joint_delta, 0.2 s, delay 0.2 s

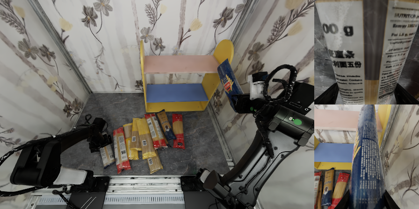R joints -44 71 106 -69 -38 -26, 274 -415 448, 89 2 -46, 4 -100 4, 38. L joints -4 86 41 -46 1 -35, 211 289 19, -3 0 -100, 49 -87 -1, 85. Camera -58 -61 800, 64 -1 -77, -1 -100 1

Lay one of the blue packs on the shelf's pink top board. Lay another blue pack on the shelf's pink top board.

R480626757335485511462 L505512490533498503499
